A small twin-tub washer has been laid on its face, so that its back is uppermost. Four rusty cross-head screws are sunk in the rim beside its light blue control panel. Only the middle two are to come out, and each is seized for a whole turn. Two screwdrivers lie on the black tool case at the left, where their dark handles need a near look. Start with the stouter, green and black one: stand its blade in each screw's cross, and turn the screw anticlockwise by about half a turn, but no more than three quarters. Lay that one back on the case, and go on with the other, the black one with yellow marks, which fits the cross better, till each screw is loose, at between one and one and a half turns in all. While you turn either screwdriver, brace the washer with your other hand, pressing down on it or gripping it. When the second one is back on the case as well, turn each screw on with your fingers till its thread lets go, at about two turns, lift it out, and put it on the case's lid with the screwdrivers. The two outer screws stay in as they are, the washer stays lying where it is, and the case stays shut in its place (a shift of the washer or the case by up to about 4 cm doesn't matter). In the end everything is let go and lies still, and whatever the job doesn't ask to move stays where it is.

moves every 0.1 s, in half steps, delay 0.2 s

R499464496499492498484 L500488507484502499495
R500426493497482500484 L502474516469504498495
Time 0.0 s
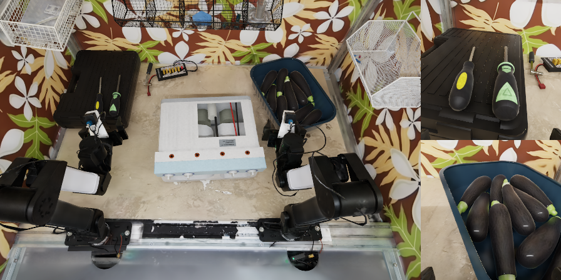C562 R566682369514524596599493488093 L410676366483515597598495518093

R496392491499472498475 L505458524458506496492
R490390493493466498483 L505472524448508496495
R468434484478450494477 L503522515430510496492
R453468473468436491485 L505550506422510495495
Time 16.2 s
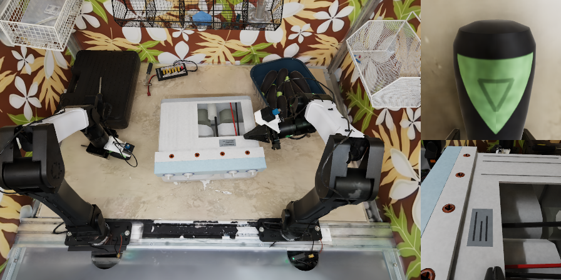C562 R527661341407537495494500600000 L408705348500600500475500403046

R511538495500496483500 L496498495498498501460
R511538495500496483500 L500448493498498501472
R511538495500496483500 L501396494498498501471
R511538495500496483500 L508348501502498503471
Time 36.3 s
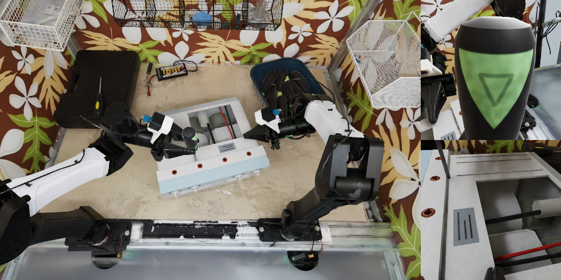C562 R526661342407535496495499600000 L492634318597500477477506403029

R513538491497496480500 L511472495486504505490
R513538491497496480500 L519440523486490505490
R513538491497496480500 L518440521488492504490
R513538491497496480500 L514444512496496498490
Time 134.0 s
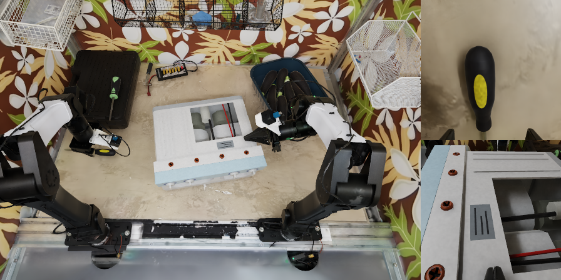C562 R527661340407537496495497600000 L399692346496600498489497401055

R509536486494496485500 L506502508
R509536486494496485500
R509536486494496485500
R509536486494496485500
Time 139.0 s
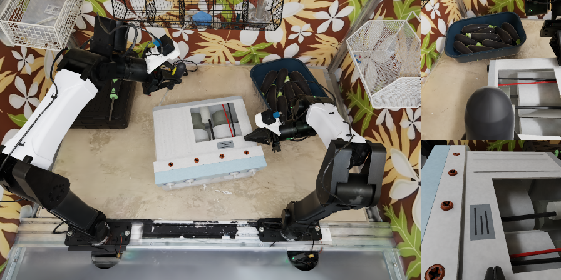C562 R527661340407537496495497600000 L482623365584548525523511403026

R509536486494496485500 L588380349501566430490
R509536486494496485500 L565390336499570438490
R509536486494496485500 L547404324500574446490
R511536487494496485500 L530432369506564458490
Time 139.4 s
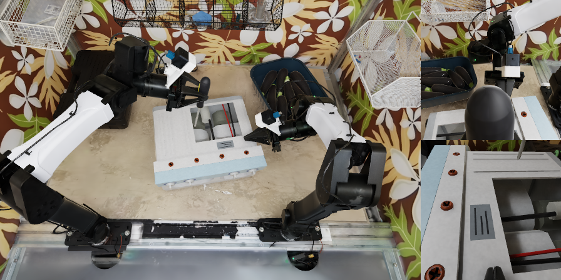C562 R527661340407537496495497600000 L500618346597522498499494400026

R511536487494496485500 L519456417512552466490
R509536486494496485500 L514480458518542474490
R511536487494496485500 L516510478516536481490
R509536486494496485500 L514520482514528485490
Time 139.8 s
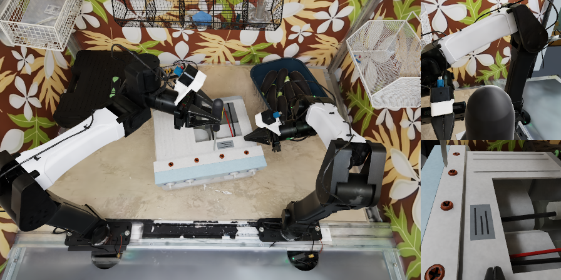C562 R527661340407537496495497600000 L507615328595505468469490406026

R509536486494496485500 L507516482513522488490
R511536487494496485500 L500500480517516485490
R511536487494496485500 L498492484518510487490
R511536487494496485500 L498488487516506488490
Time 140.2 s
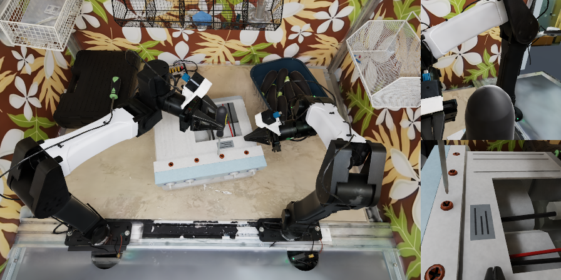C562 R527661340407537496495497600000 L510622328591503458458489410026

R509536486494496485500 L499486488515506489490
R511536487494496485500 L500482490515504489490
R511536487494496485500 L500482490515504489490
R509536486494496485500 L500482490515504489490
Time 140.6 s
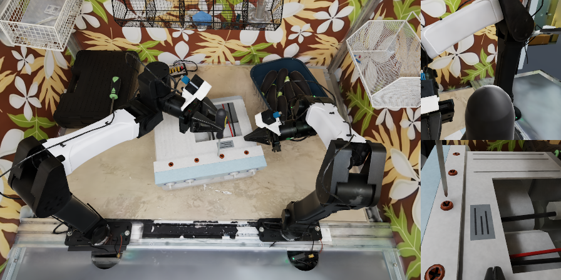C562 R527661340407537496495497600000 L509623327590502456456490411026

R509536486494496485500 L500482490515504489490
R509536486494496485500 L500484493513504491490
R511536487494496485500 L499488496510502493490
R509536486494496485500 L500490497506500495490
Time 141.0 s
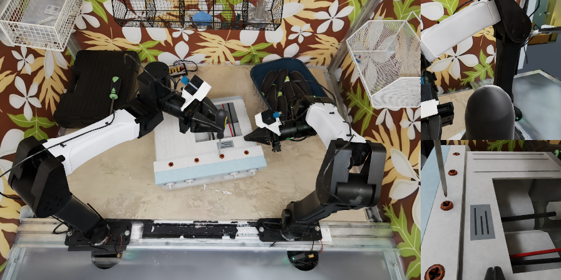C562 R527661340407537496495497600000 L509622326589502455455494411026

R509536486494496485500 L499494498
R511536487494496485500 L500496500
R511536487494496485500
R509536486494496485500
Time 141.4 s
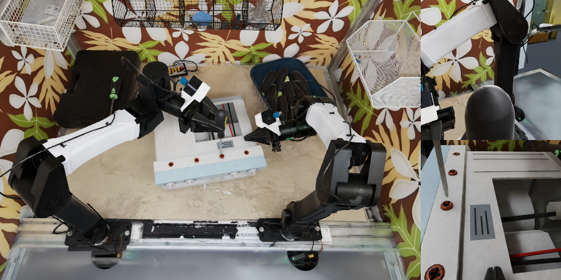C562 R527661340407537496495497600000 L509621326589501454454498411026

R511536487494496485500
R511536487494496485500 L499500498500502500490
R509536486494496485500 L500502497499504498490
R509536486494496485500 L500506497497506500490
R509536486494496485500 L500512497497506500490
R511536487494496485500 L502522499495508504490
R509536486494496485500 L501528502494508505490
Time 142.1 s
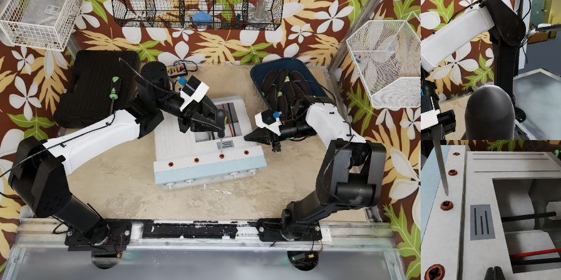C562 R527661340407537496495497600000 L509620325588500453453501412026

R509536486494496485500 L501532502492508506490
R511536487494496485500 L500532500494508505490
R511536487494496485500 L499532498494510505490
R511536487494496485500 L499532498494512505490
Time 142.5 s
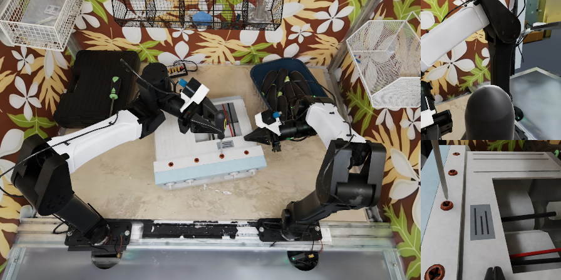C562 R527661340407537496495497600000 L509622325587500450450502413026

R509536486494496485500 L501528502492508506490
R511536487494496485500 L501522502492506506490
R509536486494496485500 L500518503492504506490
R509536486494496485500 L500518503490502507490
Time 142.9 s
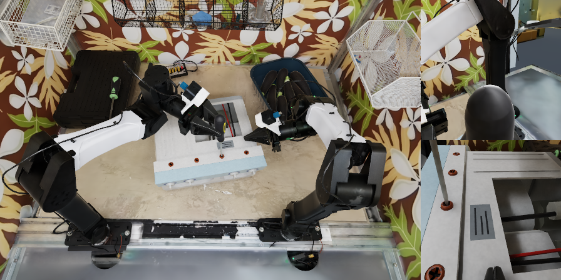C562 R527661340407537496495497600000 L509624324584500446446503416026

R511536487494496485500 L501518504490502507490
R509536486494496485500 L502518506490500507490
R509536486494496485500 L502518506490500507490
R509536486494496485500 L502516503490500507490
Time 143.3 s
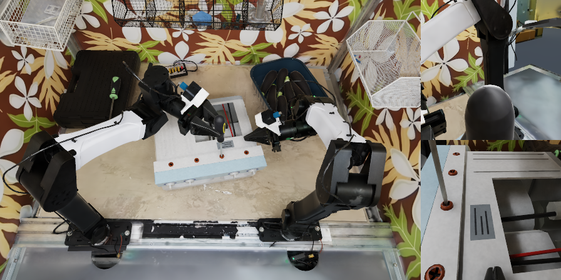C562 R527661340407537496495497600000 L509624324584500445445503416026

R511536487494496485500 L502516503492500506490
R511536487494496485500 L501516502492500506490
R509536486494496485500 L501516502492500506490
R509536486494496485500 L501516502492500506490
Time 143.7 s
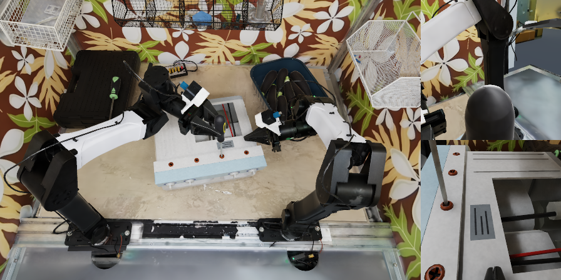C562 R527661340407537496495497600000 L509624324584499445445502416026

R511536487494496485500 L501516502493500508490
R511536487494496485500 L501516502493500508490
R509536486494496485500 L506504505494492505490
R511536487494496485500 L511490505494486505490
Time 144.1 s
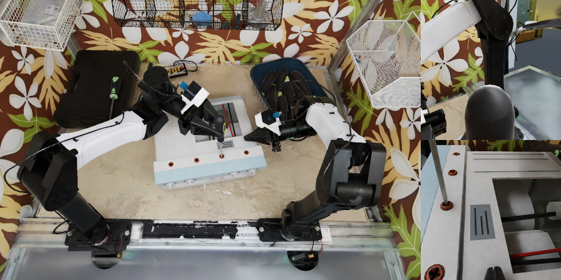C562 R527661340407537496495497600000 L509624324584499445445502416026

R511536487494496485500 L509494506494482505490
R509536486494496485500 L507498502495480504490
R509536486494496485500 L500504497498492501490
R511536487494496485500 L498508494501502502490
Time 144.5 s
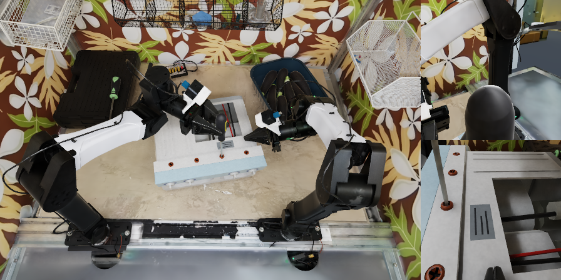C562 R527661340407537496495497600000 L510624326586500450450498414026

R511536487494496485500 L498512494501510502490
R509536486494496485500 L497514492501514502490
R509536486494496485500 L498512494500512500490
R509536486494496485500 L498514494498508501490
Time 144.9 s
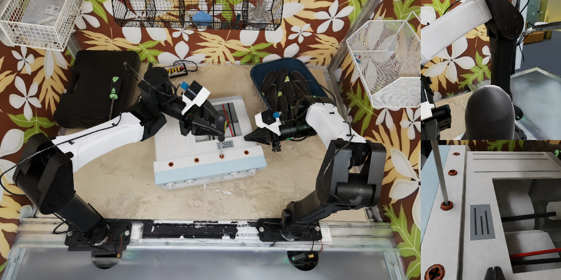C562 R527661340407537496495497600000 L510624325587500451451499413026

R511536487494496485500 L499514496497506502490
R511536487494496485500 L500514497496504505490
R509536486494496485500 L502514499496502505490
R509536486494496485500 L502512499496502505490
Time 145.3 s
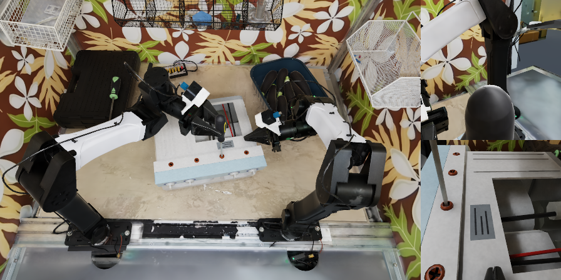C562 R527661340407537496495497600000 L509624325585499448448501415026

R509536486494496485500 L502512499
R511536487494496485500 L502512499
R511536487494496485500 L502514499495496504490
R509536486494496485500 L502514499495490504490
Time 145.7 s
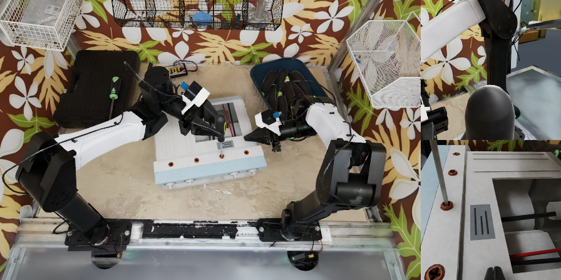C562 R527661340407537496495497600000 L509624325585500447447501415026

R509536486494496485500 L500514500495480504490
R511536487494496485500 L503514500495472504490
R509536486494496485500 L504514502495458504490
R509536486494496485500 L505514504494448505490
